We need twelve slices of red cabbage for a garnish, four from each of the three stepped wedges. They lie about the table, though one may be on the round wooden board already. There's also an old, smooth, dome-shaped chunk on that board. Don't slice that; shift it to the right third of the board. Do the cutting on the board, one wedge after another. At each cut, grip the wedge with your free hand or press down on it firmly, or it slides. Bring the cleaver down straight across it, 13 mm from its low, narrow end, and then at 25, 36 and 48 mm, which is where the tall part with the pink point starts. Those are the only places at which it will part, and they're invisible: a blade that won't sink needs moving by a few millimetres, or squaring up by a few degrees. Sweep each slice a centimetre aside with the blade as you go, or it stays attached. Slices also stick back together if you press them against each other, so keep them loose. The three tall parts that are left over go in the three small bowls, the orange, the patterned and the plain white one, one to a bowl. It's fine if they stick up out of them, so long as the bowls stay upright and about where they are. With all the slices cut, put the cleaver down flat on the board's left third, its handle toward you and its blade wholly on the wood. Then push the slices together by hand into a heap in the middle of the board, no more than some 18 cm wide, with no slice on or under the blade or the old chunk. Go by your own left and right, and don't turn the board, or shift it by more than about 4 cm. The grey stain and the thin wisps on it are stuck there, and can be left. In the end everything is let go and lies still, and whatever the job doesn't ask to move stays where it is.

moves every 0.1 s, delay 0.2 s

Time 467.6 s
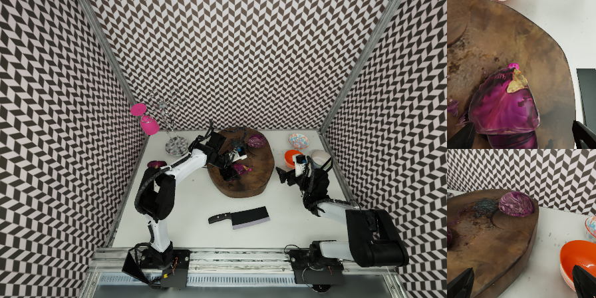C551 R568683373458525587590502543095 L513686367566574510524492403093

R465503497493471494500 L471465526512469491500
R465502496494471494500 L467467526512469491500
R466501496494472494500 L464468526513470490500
R465502494494472494500 L461470526513470491500
R465503493494472493500 L460470526514471491500
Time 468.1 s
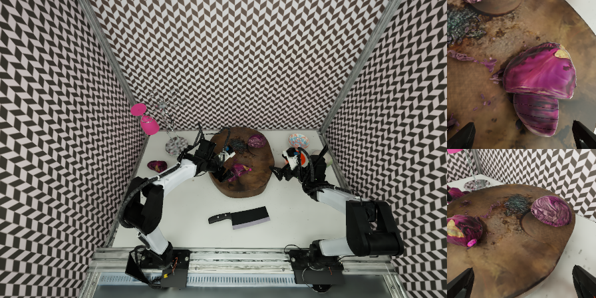C551 R558680375435532569572499569095 L500688371558574534556494418093

R474504491495478495500 L472467525514478491500
R475504491494478495500 L471468524514479492500
R475505490493477495500 L469470524514478492500
R478503492494481496500 L473469520513481493500
R477502490494480495500 L470471521513479493500
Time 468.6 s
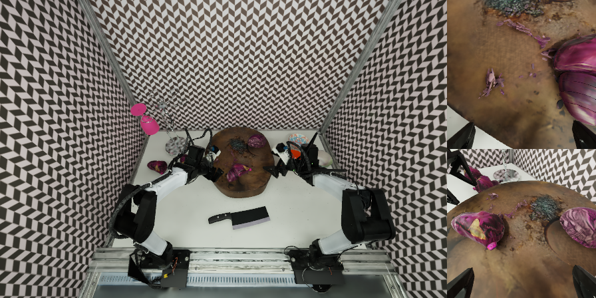C551 R548680376422540547551497586095 L486692374546572552578495437093

R476503488493478495500 L468471522514477493500
R479503491493481496500 L474471520514481494500
R478503489493480496500 L471474520513479495500
R478504485492478495500 L468476522513477495500
R481502487493482496500 L474474519513481495500
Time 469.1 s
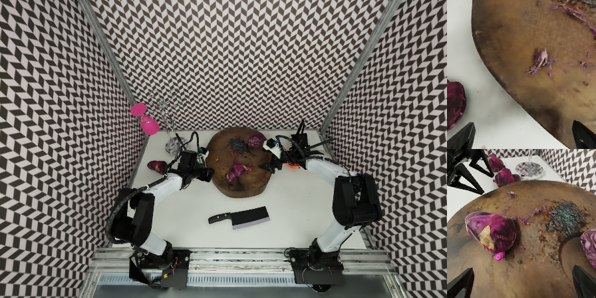C551 R540679378417548528530496595095 L473696377533571562590496457093

R479501487493480496500 L470478519513479496500
R479502484493478496500 L469481520513477496500
R482501487493481497500 L475479519513481496500
R482502484493482498500 L473481520512480496500
R485502481492483498500 L475483520512481497500
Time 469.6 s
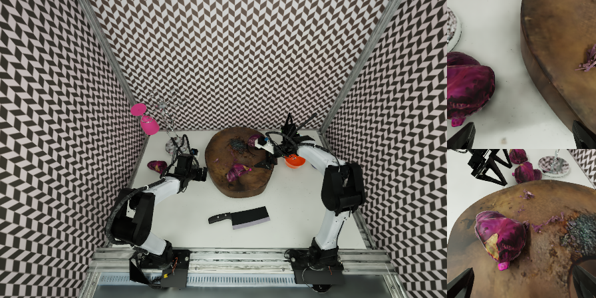C551 R533679380417555509508496600095 L462700378517571569598497478093

R484500485493483498500 L474486519512481497500
R486500485493486499500 L480484516511485497500
R492501483493491499500 L483481516512486497500
R497502483492495500500 L485478517512488497500
R498501487493497501500 L486479516512489497500
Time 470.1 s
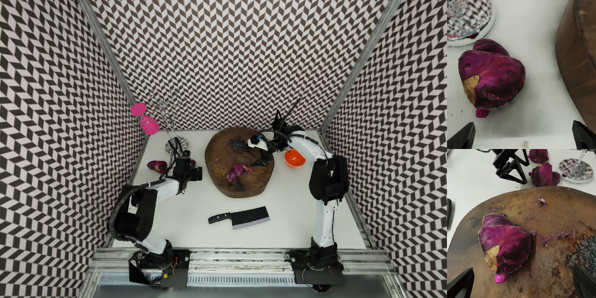C551 R528679380419559495490495599095 L454704380504570572600498497093

R498501490494497501500 L487481515511490497500
R498500491494498501500 L488480515511490498500
R497500492494498501500 L489480515511491498500
R497500493495499501500 L489479515511491498500
R497500495496499502500 L490479514510492497500
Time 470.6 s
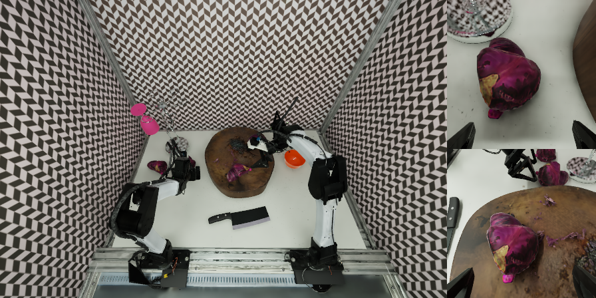C551 R528679377420559491487498599095 L450706381497568573600499506093

R498499496 L492478514510493497500
R498499498 L495477513510495497500
L497476513510496498500
L497476513510496498500
L497477512510496498500
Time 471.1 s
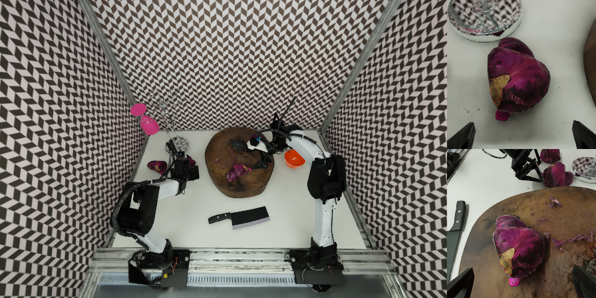C551 R527679376419558488486502599095 L448707382493568573599498510093

L498477512510496498500
L499478511509497498500
L499482508507498498500
L500485506505499499500
L500487505504500499500
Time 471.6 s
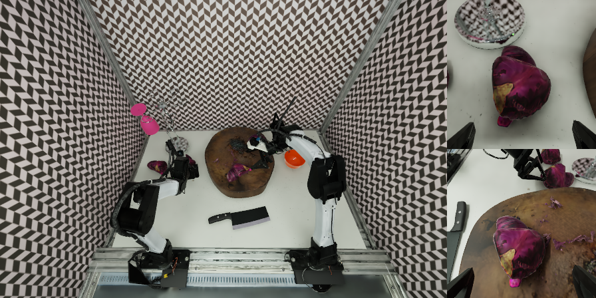C551 R527679376419558488486502599095 L447704383492564576599497513093

L500492503
L500495502
L501498502
L501499502
L501499501
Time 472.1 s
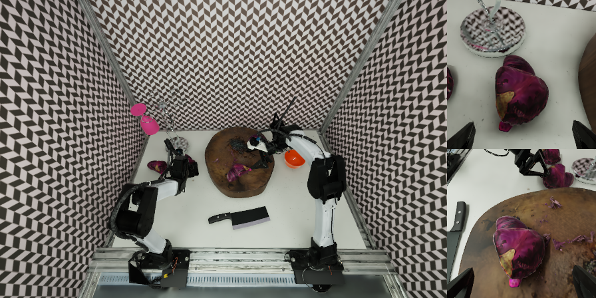C551 R527679376419558488486502599095 L447701384492561579599496514093

L501499501
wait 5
R496505500500497499500 L502496503500500502500
R492510499500495499500 L502491507501501505500
R486517498500491499500 L501500514501501505500
R483524495499488499500 L499514517500500506500
R483527494499485499500 L498531517498500505500
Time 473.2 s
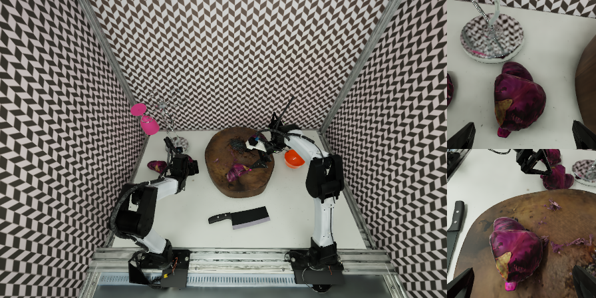C551 R525680377419558486483501599095 L447698387492559580599495514093

R486526492499484500500 L497538516498500504500
R492519491499487500500 L497528512499500503500
R496515490499490500500 L496518513502500502500
R497511490499493500500 L498512514503500502500
R496511491499494500500 L499515513
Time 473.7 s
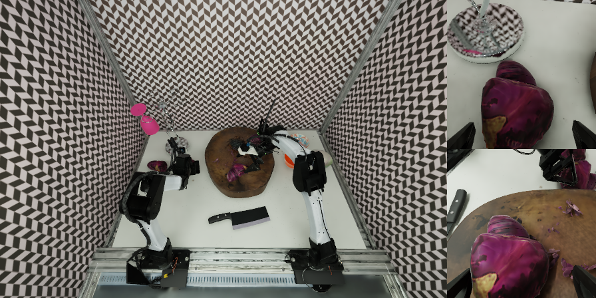C551 R518690376423558473467500594095 L447708392490561578599499513093

R495512492498495499500 L499518509
R497509494498496499500 L499515505
R498508494498498499500 L499513504
R499508494 L499513505
R499509494 L499515505
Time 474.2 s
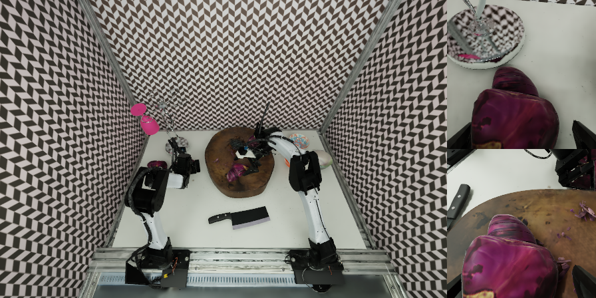C551 R516694375425558468461499592095 L447711396490559580599499513093

R498511493 L499517504
R498509494 L499516503
R500506495 L499513502
R501504496 L500511500
R502503496497501499500 L500510499
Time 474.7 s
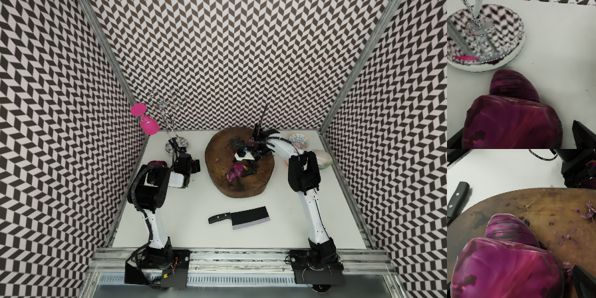C551 R514697374425558468460499591095 L446713398489559580599499514093

R503503496497501499500 L500511499
R503503495496501498500 L501511499
R503502496497500499500 L500510498
R502500498 L500506499
R502499498 L500502499
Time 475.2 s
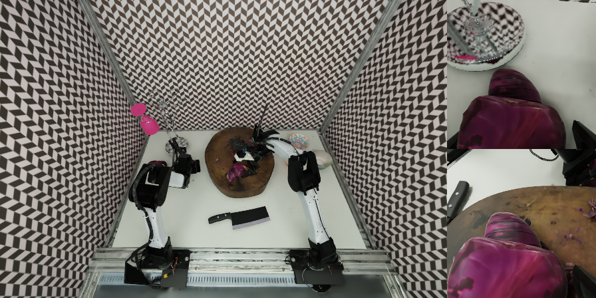C551 R514698374425558468460500592095 L446714398489559580599500513093

R501500498
R501500499
L500502499
L500502499
L500502498
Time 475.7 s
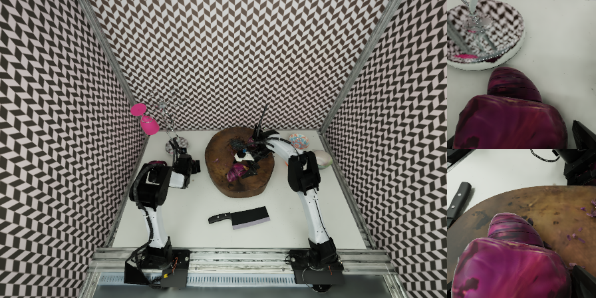C551 R514698373426558467460501592095 L446715398489559580599500513093

L500502499
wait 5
R500500501500500500481 L500500499499500500482
R500500501500500500481 L500500499499500500482
R500500501500500500489 L500501499499500500490
R500500501500500500493 L500500499500500500492
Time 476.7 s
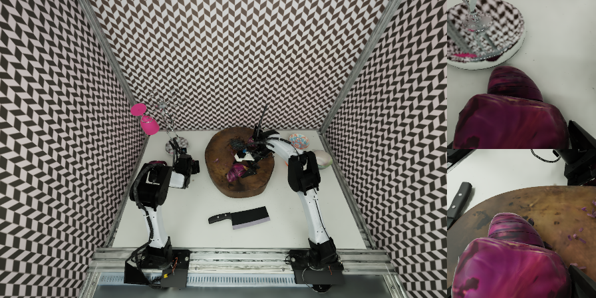C551 R515697373426558466460501591085 L446715398489559580599500513084

R500500501500500500493 L500500499500500500492
R499500500500500500493 L500500499500500500493
hold
hold
R500491501
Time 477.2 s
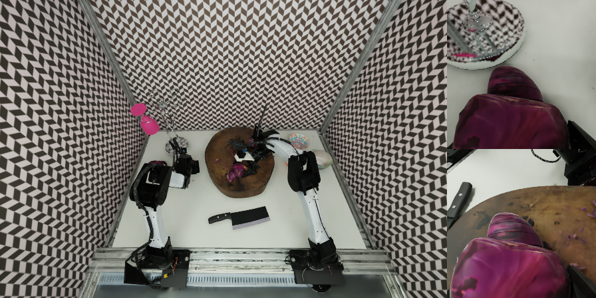C551 R515697373426558466459501591083 L446715398489559580599500513083

R500482501
R505472500500507500490
R509465497500513500490
R514463495500520500490
R516454500504524501490
R516454507508527502490 L500491499
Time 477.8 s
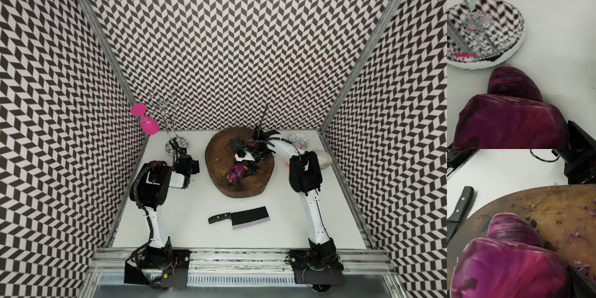C551 R516696370425558467465507593083 L446715398489559580599500513083

R515461511508528503490 L500483499
R513472512507527502490 L506470503
R511478513506525502490 L511457509
R509480514507522502490 L514449516502499500490
R509479513508520503490 L520442524505498499490
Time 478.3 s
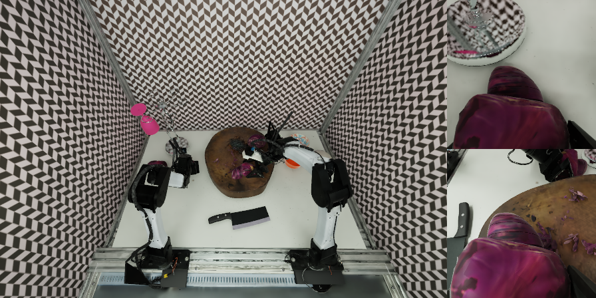C551 R523687367420560490494508599083 L446714396489562577599502513083

R510477513509520503490 L523440527506496499490
R511477512509520503490 L523443526506495499490
R507477513510515503490 L514455519506495500490
R508478513510516503490 L515460519505495500490
R509480513510517503490 L519463521505494500490
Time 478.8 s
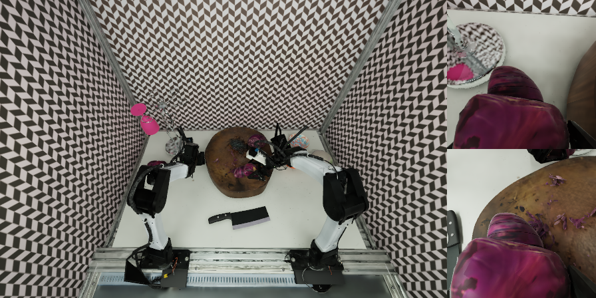C551 R527687366421562507516510598083 L456701403491563577599501510083

R512482510510519502490 L526459528506494500490
R508479511510514502490 L521466525506495499490
R508478514511515503490 L522476522504495500490
R508479514512516503490 L523483521502494500490
R511483510511519503490 L528481527503493501490
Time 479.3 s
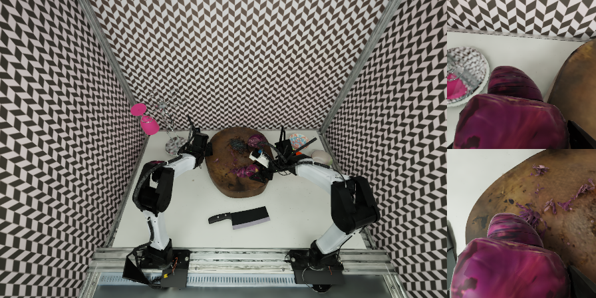C551 R530688366425563519533510594083 L466691409491562578599501511083

R508480511511515503490 L522480521505494500490
R508480514513516503490 L524479520505494500490
R508481515513517503490 L524480521505493500490
R510484512513519503490 L530479529505493500490
R510486512513519503490 L534481527505493500490
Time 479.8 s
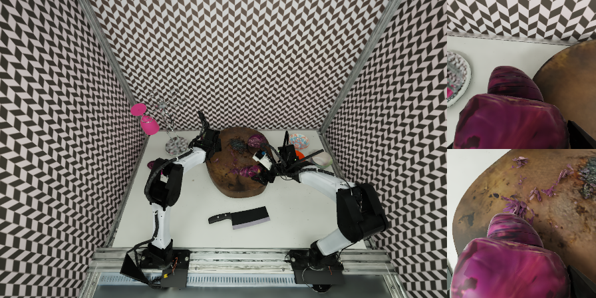C551 R535690366431565532549509587083 L477690415489563577599502512083

R510486514514520503490 L538484523504494500490
R510485515514520503490 L537487520504493500490
R507487517515516504490 L533492518503493501490
R504488518515512504490 L527495515503493501490
R504493518513510503490 L521497512502493501490
